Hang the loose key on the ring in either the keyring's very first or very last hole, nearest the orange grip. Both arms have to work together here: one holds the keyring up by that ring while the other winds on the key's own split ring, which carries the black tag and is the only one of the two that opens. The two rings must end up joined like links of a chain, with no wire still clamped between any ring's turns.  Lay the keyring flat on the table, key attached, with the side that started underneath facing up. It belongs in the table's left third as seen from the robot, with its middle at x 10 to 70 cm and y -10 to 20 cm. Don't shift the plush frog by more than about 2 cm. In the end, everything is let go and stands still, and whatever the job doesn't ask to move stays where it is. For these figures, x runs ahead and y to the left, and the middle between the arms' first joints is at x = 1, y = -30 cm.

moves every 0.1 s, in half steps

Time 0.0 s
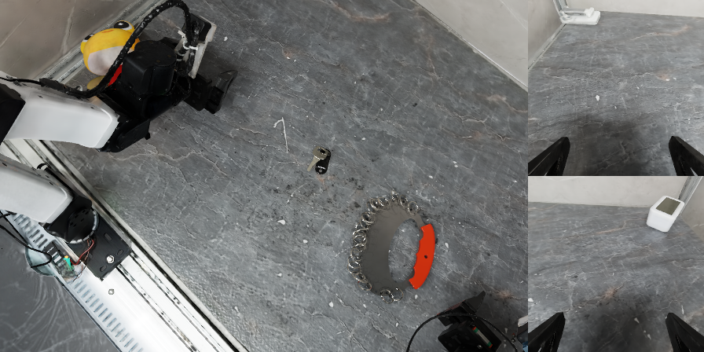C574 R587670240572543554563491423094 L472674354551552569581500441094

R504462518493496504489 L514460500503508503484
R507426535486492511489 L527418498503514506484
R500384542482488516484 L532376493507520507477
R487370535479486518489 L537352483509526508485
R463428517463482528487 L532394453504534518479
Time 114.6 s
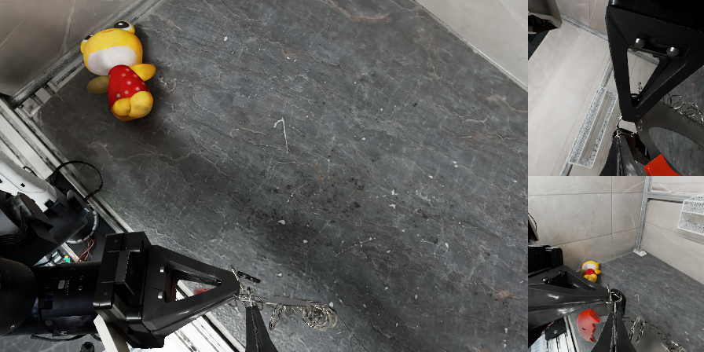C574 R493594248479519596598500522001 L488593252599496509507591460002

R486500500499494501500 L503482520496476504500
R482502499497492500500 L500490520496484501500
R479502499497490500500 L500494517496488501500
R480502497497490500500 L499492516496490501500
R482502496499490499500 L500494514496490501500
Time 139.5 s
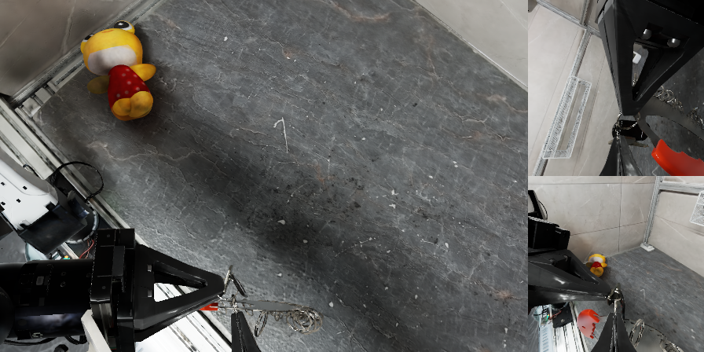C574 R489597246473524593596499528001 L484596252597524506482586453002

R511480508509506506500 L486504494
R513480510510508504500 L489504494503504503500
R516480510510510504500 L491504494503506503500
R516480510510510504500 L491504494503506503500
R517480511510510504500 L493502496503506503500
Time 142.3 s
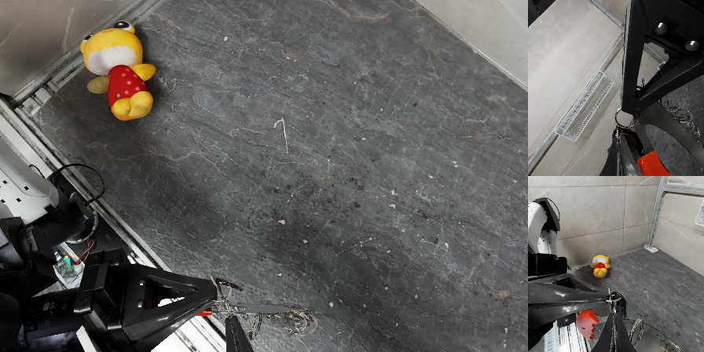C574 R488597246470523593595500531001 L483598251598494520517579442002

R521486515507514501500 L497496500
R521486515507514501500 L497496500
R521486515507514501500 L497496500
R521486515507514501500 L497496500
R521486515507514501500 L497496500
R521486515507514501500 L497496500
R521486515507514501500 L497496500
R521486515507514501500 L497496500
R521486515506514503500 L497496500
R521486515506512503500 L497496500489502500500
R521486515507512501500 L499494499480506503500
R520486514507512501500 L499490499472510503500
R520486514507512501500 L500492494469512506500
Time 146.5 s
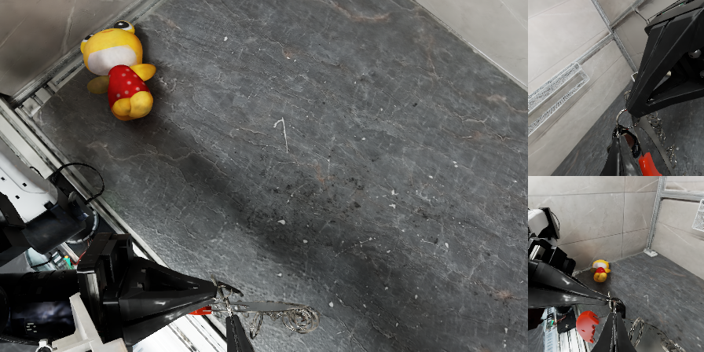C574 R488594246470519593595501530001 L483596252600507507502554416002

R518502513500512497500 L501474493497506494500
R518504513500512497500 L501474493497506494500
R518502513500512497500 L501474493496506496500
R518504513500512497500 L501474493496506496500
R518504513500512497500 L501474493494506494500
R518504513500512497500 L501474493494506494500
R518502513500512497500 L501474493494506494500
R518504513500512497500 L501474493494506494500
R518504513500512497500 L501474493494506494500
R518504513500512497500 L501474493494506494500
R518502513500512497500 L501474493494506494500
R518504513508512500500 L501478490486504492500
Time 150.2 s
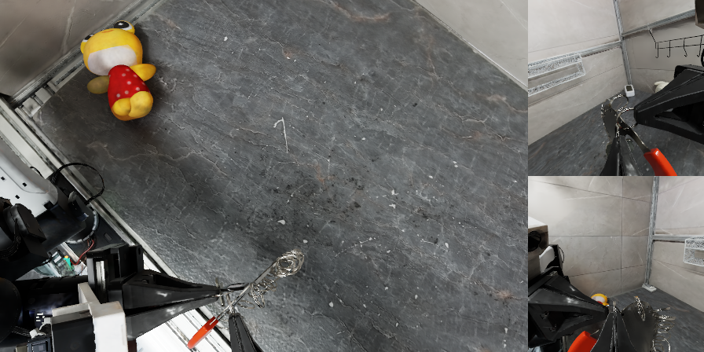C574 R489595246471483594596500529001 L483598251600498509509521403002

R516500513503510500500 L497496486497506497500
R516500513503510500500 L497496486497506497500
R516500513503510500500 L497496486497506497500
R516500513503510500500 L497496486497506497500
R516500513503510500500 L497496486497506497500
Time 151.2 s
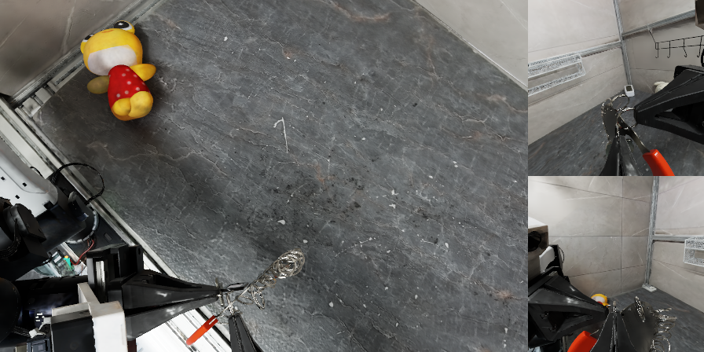C574 R489595246471482594596500529001 L483598251600498509509521403002

R516502513503510500500 L497496486499506499500
R516502513503510500500 L497496486499506499500
R516502513503510500500 L497496486500506497500
R516502513503510500500 L497496486500506497500
R516502513503510500500 L497496486499506499500
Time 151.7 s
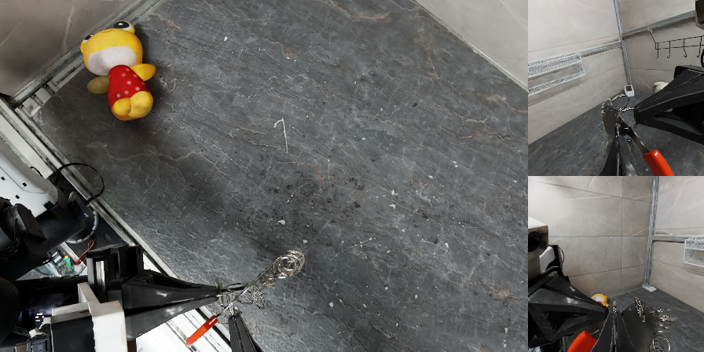C574 R489595246471482594596500529001 L483598251600498509509521403002

R516502513503510500500 L497496486499506499500
R516502513503510500500 L497496486499506499500
R516502513503510500500 L497496486500506497500
R516502513503510500500 L497496486500506497500
R516502513503510500500 L497496486500506497500
R516502513503510500500 L497496486500506497500
R516502513503510500500 L497496486500506497500
R516502513503510500500 L497496486500506497500
R516502513503510500505 L503496491500506497500
R516502513503510500500 L508496497500506497500
R516502513503510500500 L516494501500506497500
R513502513503508500500 L520494506500506497500
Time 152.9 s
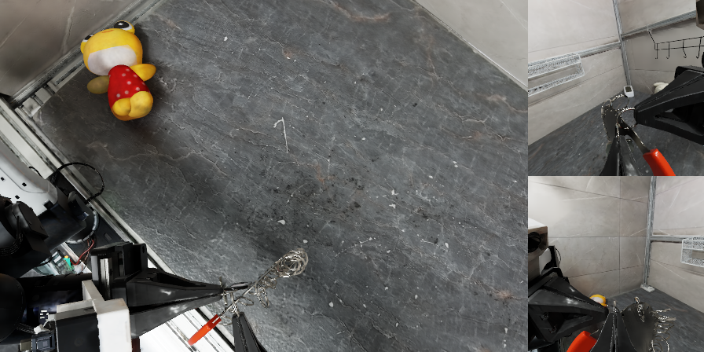C574 R490595247473482595596501527001 L485598252600498508508521402002

R509504511503506497500 L518492510
R503504508 L517490511503504500500
R499502504 L511488514507504501500
R493500501 L507480516508504500500
R487500499497494500500 L503466517517504500500
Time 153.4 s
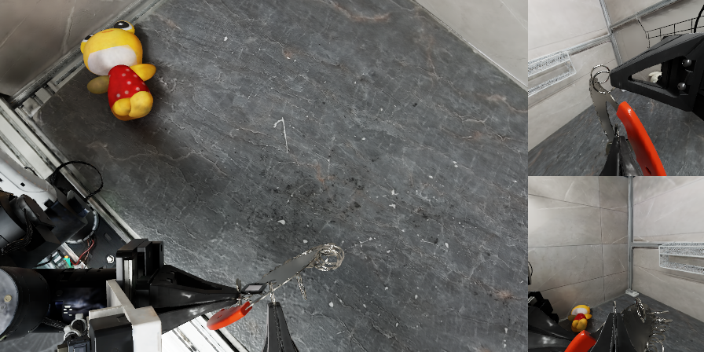C574 R498591248488476596599504513001 L487604250600506500498532405002

R456524496482478490500 L502444535518494493500
R446534497472472486500 L502422544521488490500
R448532499467474485500 L500406548523486486500
R450538499462474485500 L500400548524484484500
R450548499457474483500 L500404548527482484500
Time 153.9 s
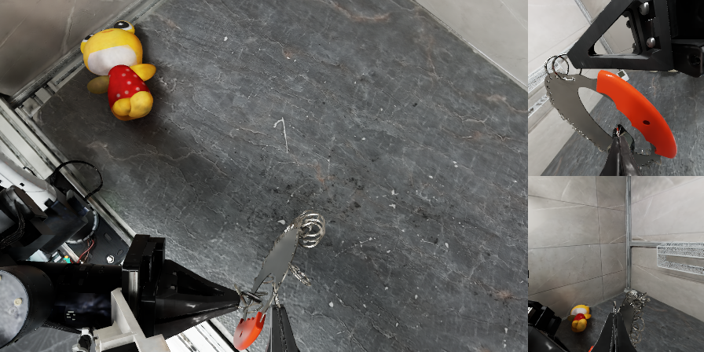C574 R498587248488481597599504513001 L487605250599514496489554417002

R452554500453474482500 L502410547527482484500
R452560500450474482500 L503410545530480484500
R452564500445476482500 L503412542530480484500
R453566499441476483500 L506408540530480484500
R453570496443476483500 L506408537525480483500
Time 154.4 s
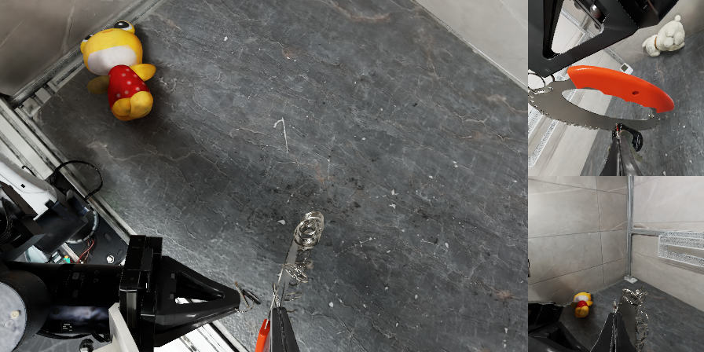C574 R498583248487496599599503513001 L488603249598520497482576437002

R455576495448476485500 L506410531521478482500
R458582489455476486500 L504414535510478479500
R459576487463476489500 L504414541498476476500
R462560485472476492500 L504412547489474475500
R460550486477476494500 L504408547483474472500
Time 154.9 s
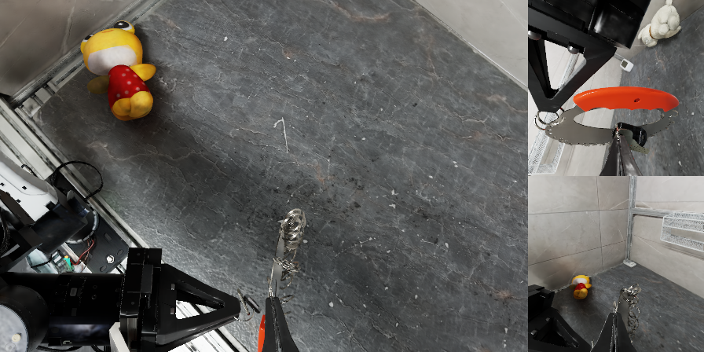C574 R497589250487510599599500513001 L488603247597524498479584451002

R460544486479476496500 L506408545480474472500
R462540487482478496500 L506408545480474472500
R469536489484480496500 L506416542479476473500
R476530493487484496500 L504434533480482477500
R483524494490488496500 L504452524483486483500
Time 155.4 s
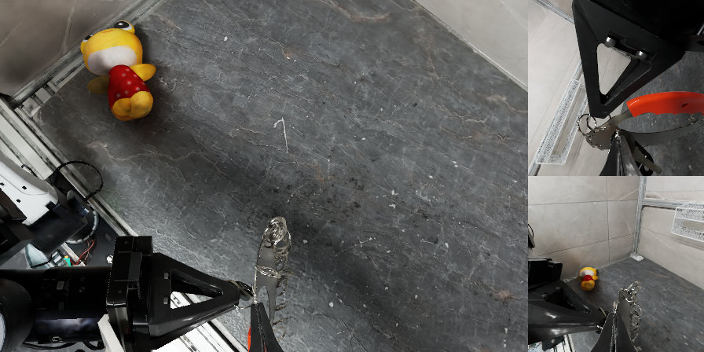C574 R494592248481515597598501519001 L488597251598518504487584448002

R487520496491492497500 L503460517484490485500
R489514497494492497500 L503466511486494486500
R487518499494492497500 L503470508487494487500
R487522499493492496500 L503472508489494489500
R487524499493492496500 L501476507490496490500
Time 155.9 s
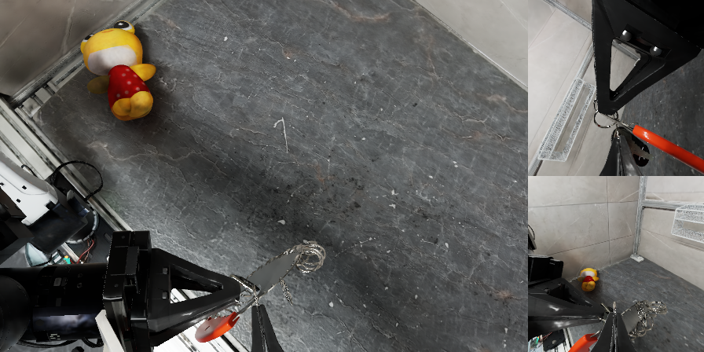C574 R494590248480514597598501520001 L488595251599515505490583445002

R489524497493492496500 L501478507491496492500
R489524497493494496500 L500482508493496493500
R487526499491494494500 L500486508494496494500
R489524500493496496500 L500494497
R507502507 L500518480507510507500
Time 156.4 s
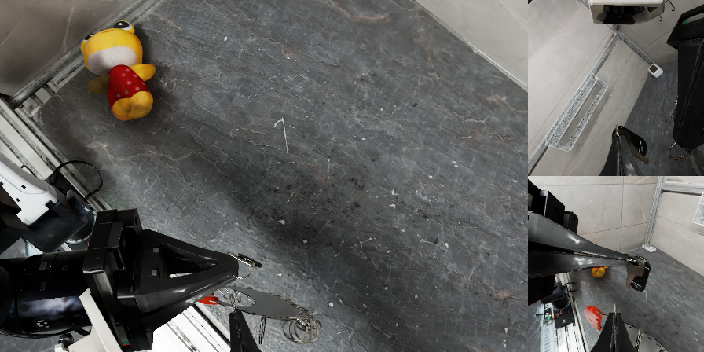C574 R488599247471525592595500530001 L488587256599506512503577437002

R526470508513516504500 L503540475514512514500
R531450505518518507500 L503542477516510515500
R531450505518518507500 L501542479516510515500
R528454508516516507500 L500540483514508514500
R523464508511512506500 L500532489511506511500
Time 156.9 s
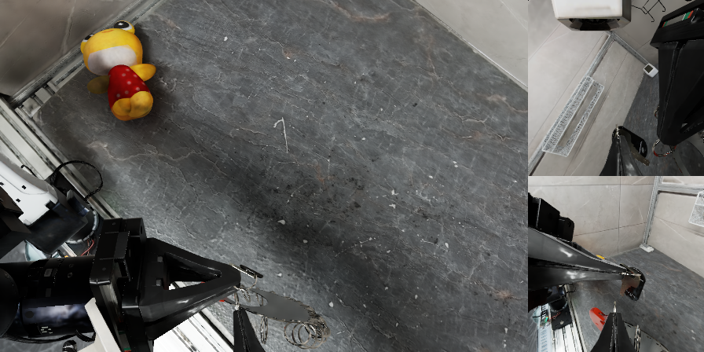C574 R490598247473523594596499528001 L488589254599508509499579439002

R514474506509508503500 L500524494509502508500
R509480503506506503500 L500516497506500506500
R503486500 L500512500
R501492501 L500504503
hold
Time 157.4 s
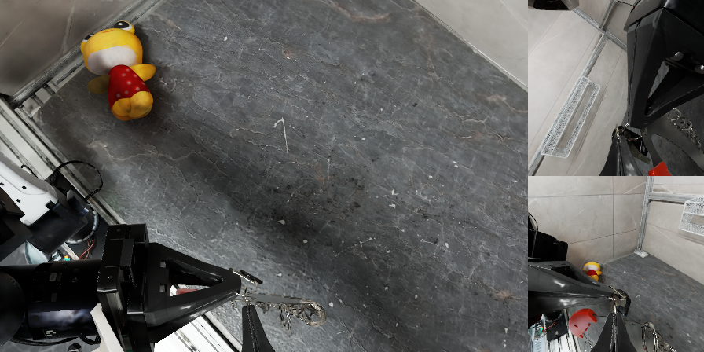C574 R492594248477518596597500523001 L488592253599512508495582443002

hold
R497504500
R497504500
R497504500
R497504500
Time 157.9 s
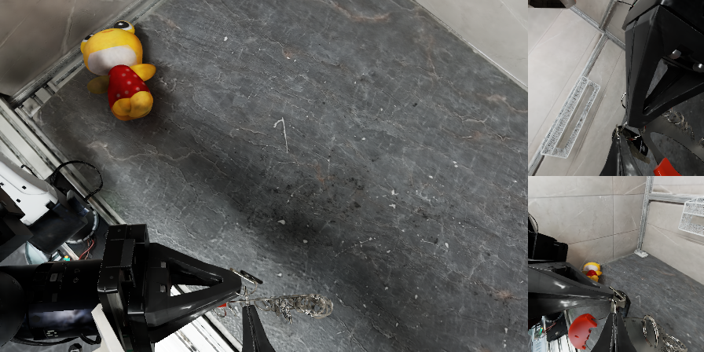C574 R492594248477518596597500523001 L488592253599512508495582443002

R497504500
R499504499
R497504500
R497504500
R499504501
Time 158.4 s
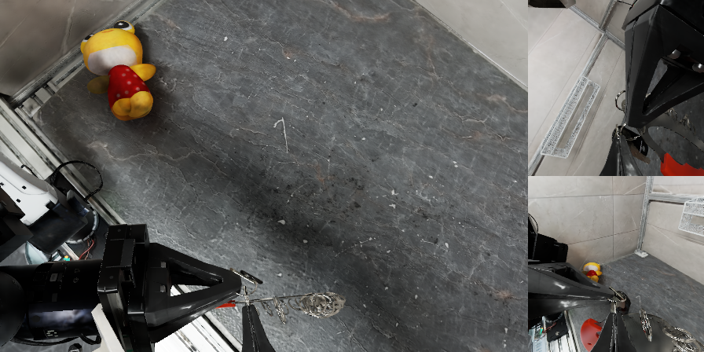C574 R492594248477518596597500523001 L488592253599512508495582443002

R500504500
R499504499
R499504499
R499504499
R499504499
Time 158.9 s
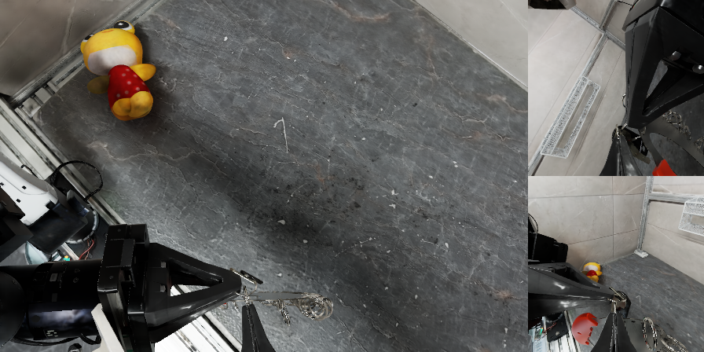C574 R492594248477518596597500523001 L488592253599512508495582442002

hold
hold
hold
hold
hold
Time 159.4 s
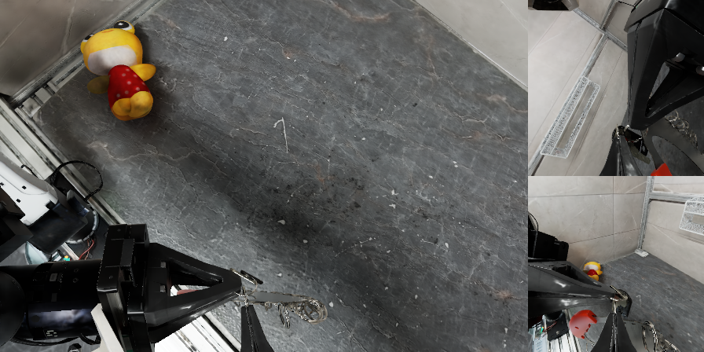C574 R492594248477519596597500523001 L488592253599512508495581442002

hold
hold
hold
hold
hold
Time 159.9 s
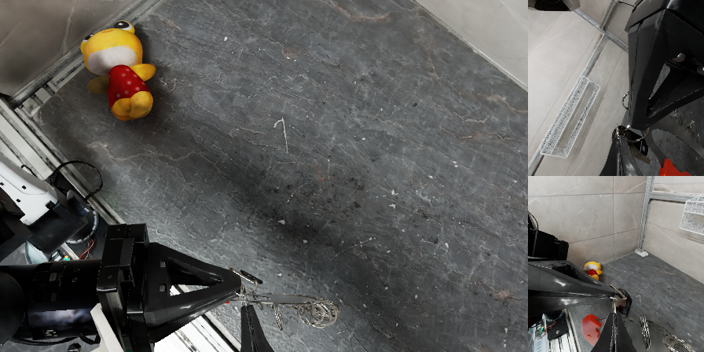C574 R492594248477519596597500523001 L488592253599512508495581442002

hold
hold
hold
hold
hold
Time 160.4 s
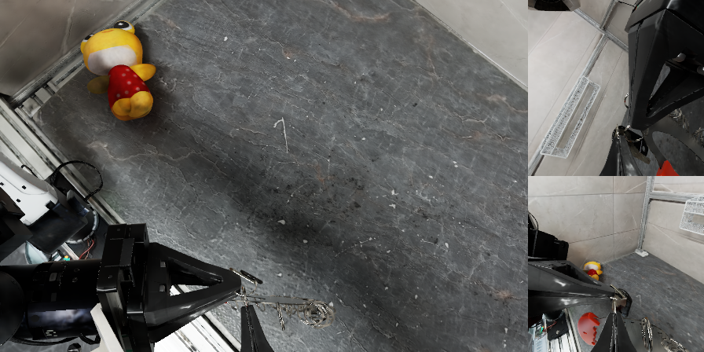C574 R492594248477519596597500523001 L488592253599512508495581442002

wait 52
L500504497
L500508494
L501512493
L501516493
L501516493
L500514492
L500516492
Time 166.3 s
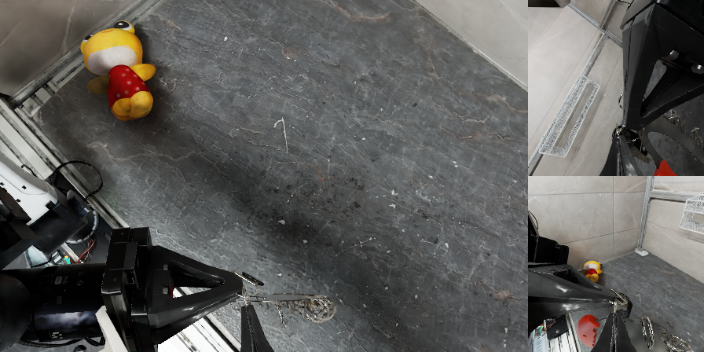C574 R492595248477519595597500523001 L489594253599511509496581442002

R500496500 L500520489
R500496500 L500518492
R501494501 L500516492
R501494501 L500516492
R500494500 L500516492
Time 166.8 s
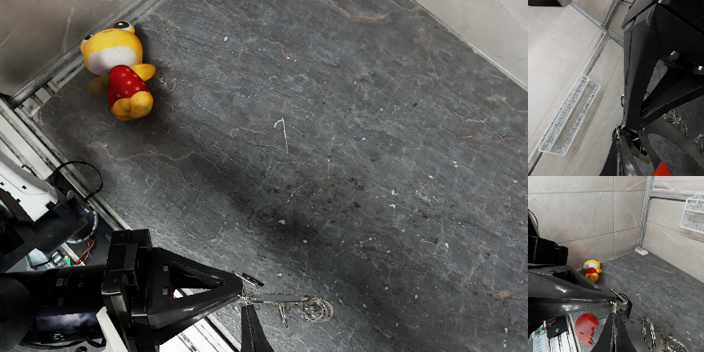C574 R492595248477520595597500523001 L489594252599510509497581441002

R500494500 L500516492
R500494500 L500516492
R500494500 L500514492504502504500
R500494500 L501514493504504504500
R500494500 L501514493504504504500
